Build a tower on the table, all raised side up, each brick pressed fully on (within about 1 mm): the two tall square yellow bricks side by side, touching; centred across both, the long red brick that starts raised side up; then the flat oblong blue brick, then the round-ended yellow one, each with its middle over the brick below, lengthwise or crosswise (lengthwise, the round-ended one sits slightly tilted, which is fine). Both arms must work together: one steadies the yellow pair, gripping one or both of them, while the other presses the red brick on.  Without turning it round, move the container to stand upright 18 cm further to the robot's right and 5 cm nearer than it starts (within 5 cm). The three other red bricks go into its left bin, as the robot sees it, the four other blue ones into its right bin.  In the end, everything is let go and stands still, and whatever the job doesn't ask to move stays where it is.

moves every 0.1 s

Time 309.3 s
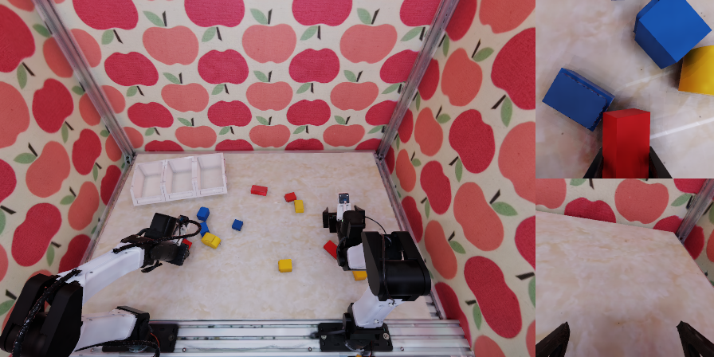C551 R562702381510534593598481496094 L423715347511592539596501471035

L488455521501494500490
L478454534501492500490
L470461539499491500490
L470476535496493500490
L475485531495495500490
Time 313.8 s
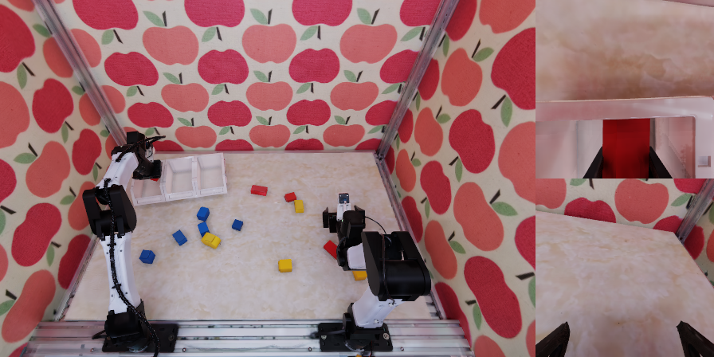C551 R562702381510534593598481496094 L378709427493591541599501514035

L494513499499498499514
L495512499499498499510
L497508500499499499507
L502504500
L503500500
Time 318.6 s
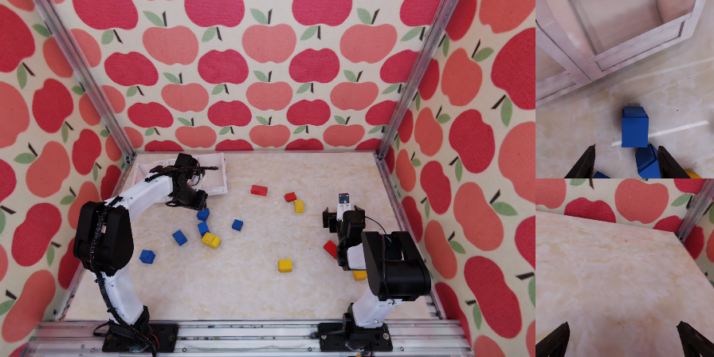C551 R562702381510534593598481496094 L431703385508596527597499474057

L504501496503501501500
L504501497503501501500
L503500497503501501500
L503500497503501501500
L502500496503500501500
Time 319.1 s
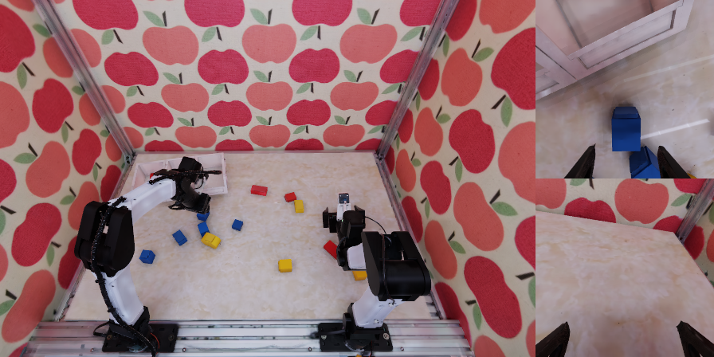C551 R562701381510534593598481496094 L434706384509596527596499472057

L501498498503500501500
L499496499503499501500
L498495500503499501500
L498495500503499501500
L498495499503499502500
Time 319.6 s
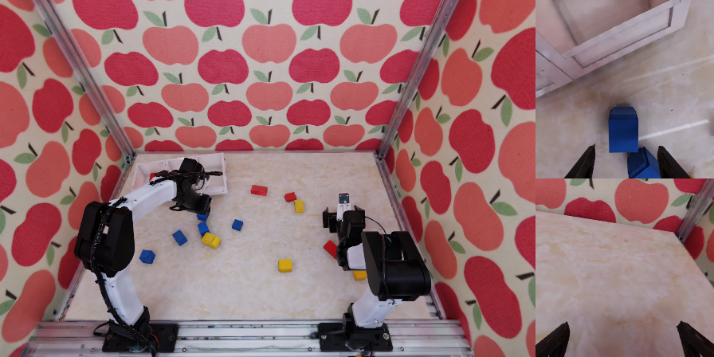C551 R562701381510534593598481496094 L434706384508596528596500473057

L498495499
L499497500
hold
L499502500
L499502499
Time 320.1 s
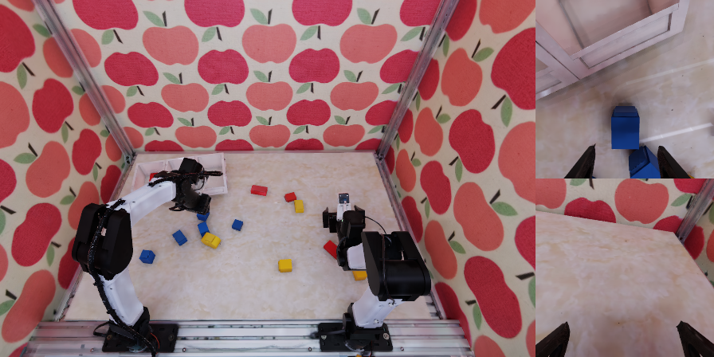C551 R562701381510534593598481496094 L434705384507595530596502473057

hold
hold
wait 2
L500508501
L501515502
L501520502
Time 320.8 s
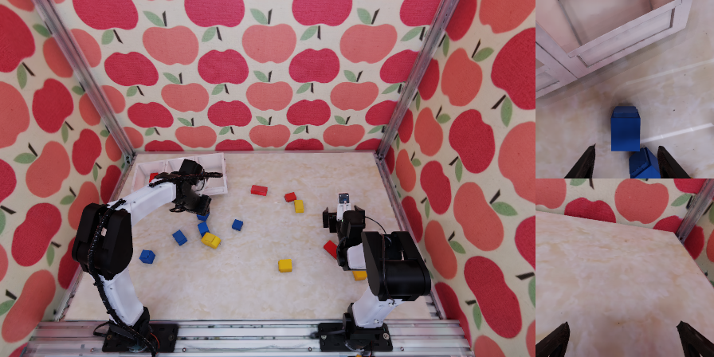C551 R562701381510534593598481496094 L434706383507595531596502473057

L501519503
L501519504
L501519504
L501521503
L501522502
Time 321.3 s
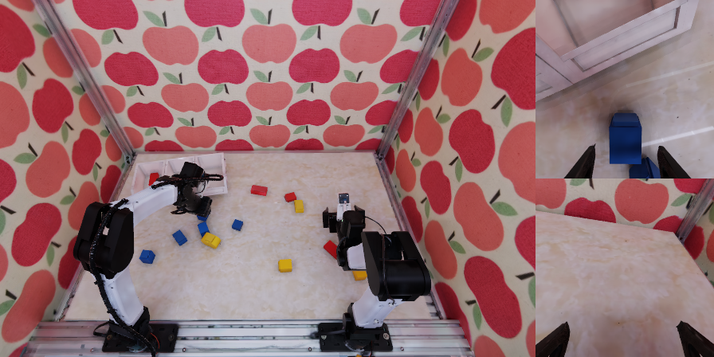C551 R562701381510534593598481496094 L434709384507594532596502473057

L500522502
L500522502
L500519501
L500516500
L500513500
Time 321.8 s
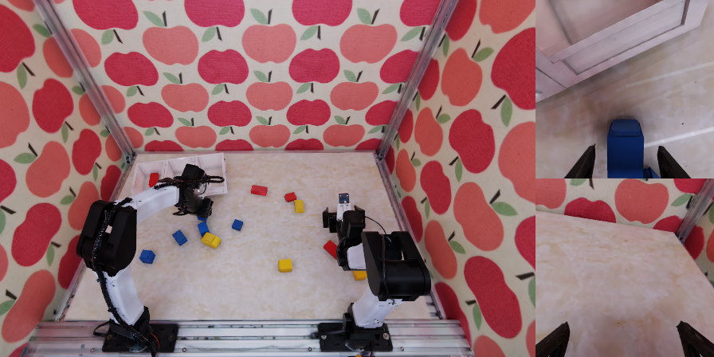C551 R562701381510534593598481496094 L434712385508594532596502473057

L500513500
L500511499
L499506499
hold
L500499500500500499460
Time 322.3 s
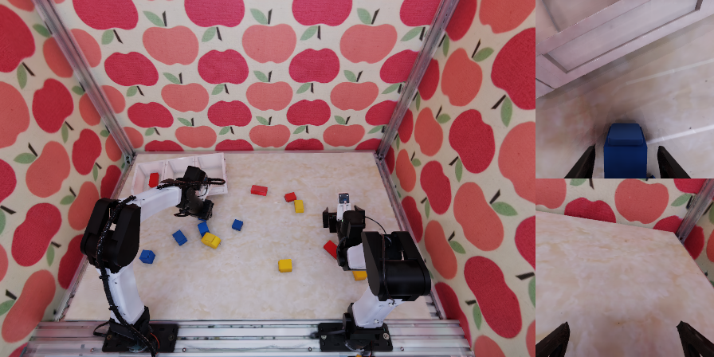C551 R562701381510534593598481496094 L434715385507595530596502473049

L501499500500501499460
L501499500500501499475
L501499500500501499485
L501499500500500499485
L501499500500500500485
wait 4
L500490500
L500481500
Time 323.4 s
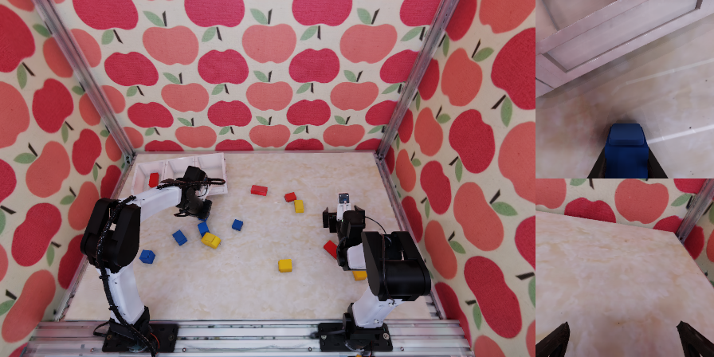C551 R562701381510534593598481496094 L434715385507595529596502473031

L501465512503496500490
L502451524506491500490
L502445541508486500490
L501449549508482500490
L499469545504482501490
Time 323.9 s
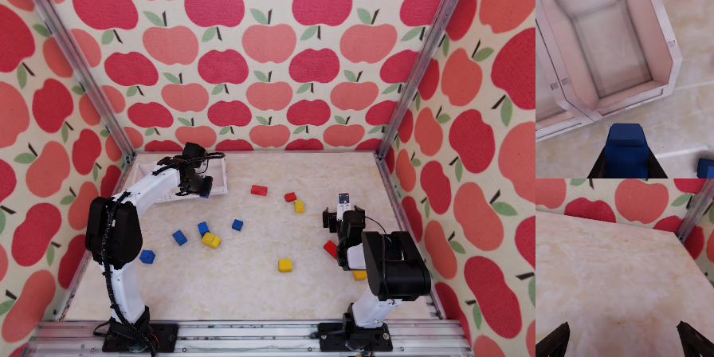C551 R562701381510534593598481496094 L437695401506591542599501484031

L496486537501483502490
L495494532499484502490
L494497520499487502490
L495498524501487502490
L495500528502487502490
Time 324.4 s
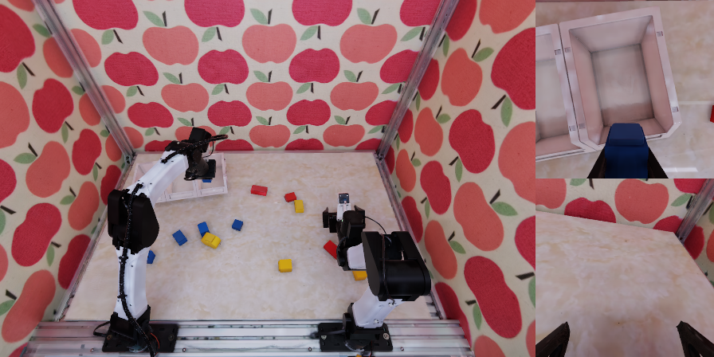C551 R562701381510534593598481496094 L437691414500589545600501499031

L497500540504486501490
L496504528503489502490
L494516521501489502490
L493524517501489502490
L494522520503490501490
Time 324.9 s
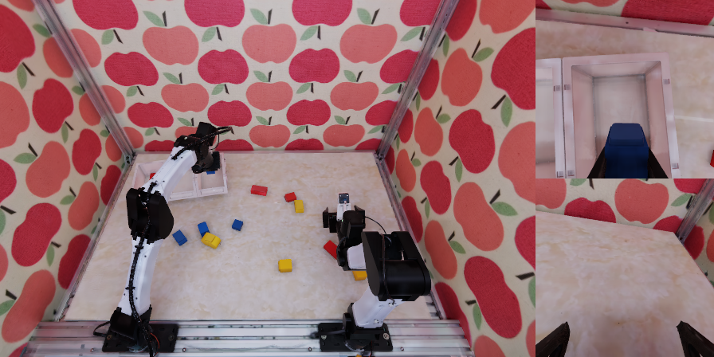C551 R562701381510534593598481496094 L438695426495588548599500511031

L495525516502493501490
L496522514503495501490
L497516513504496501490
L496516511503497501490
L495518509502497502490
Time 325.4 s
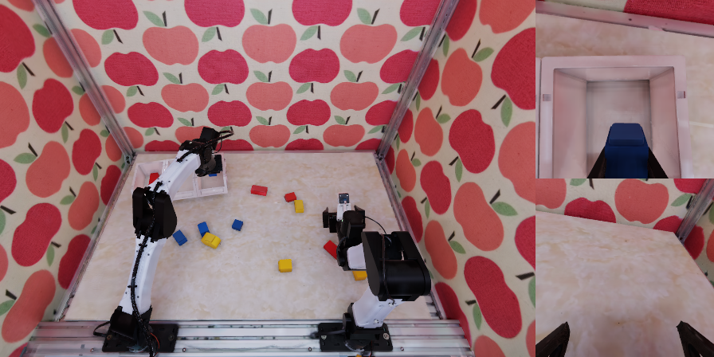C551 R562701381510534593598481496094 L438702429494587549599500514031

L495519507501497502490
L494519506501497502490
L494517506501498502490
L494516506501498502490
L494515507501498502490
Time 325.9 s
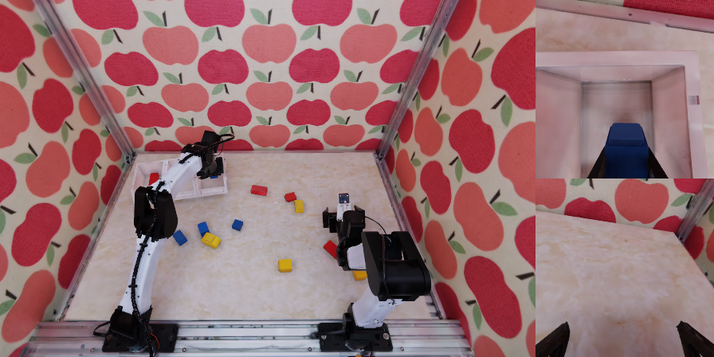C551 R562701381510534593598481496094 L438706430494587549599500514031

L494514506501498502490
L493513504500498502490
L493510503500498502490
L493508503500498502490
L493508503500498502490
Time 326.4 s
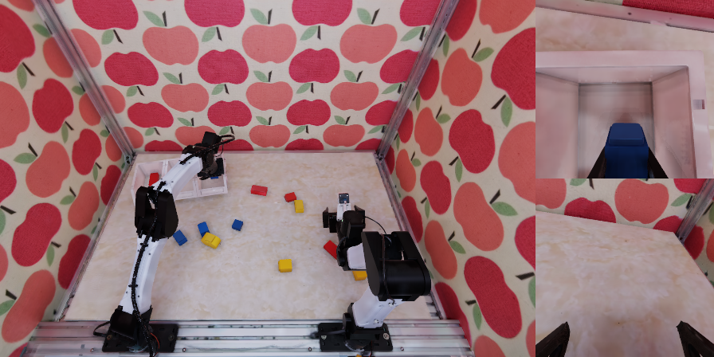C551 R562701381510534593598481496094 L439707430494587550599499514031

L493508503500498502514
L493507503500498502510
L494504502500498501508
L496501501
hold
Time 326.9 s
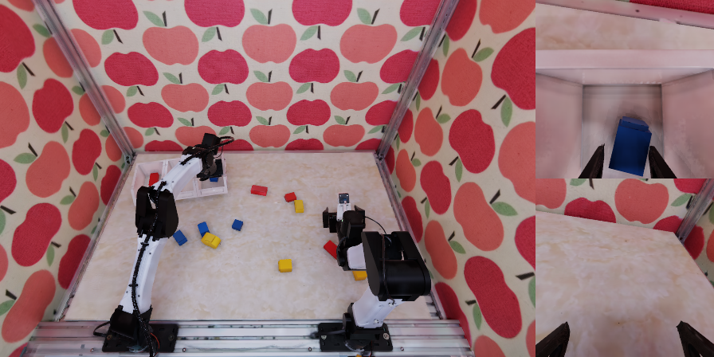C551 R562701381510534593598481496094 L437710431491587549599501515041

hold
hold
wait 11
L501491498
L501482496
L502474494
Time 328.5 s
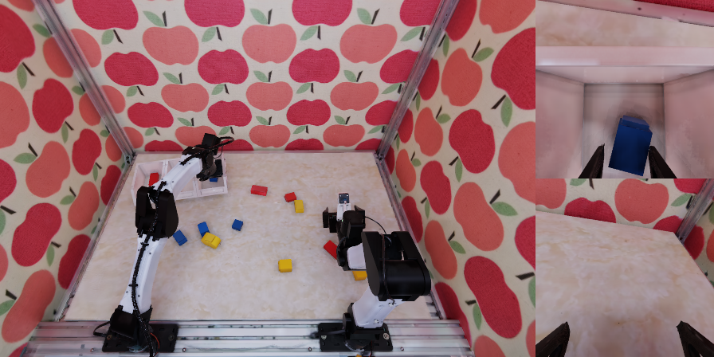C551 R562701381510534593598481496094 L436710430491587548599502516041

L502465493
L503455491
L502449487502499499500
L502448475502497499517
L503447465502495498517
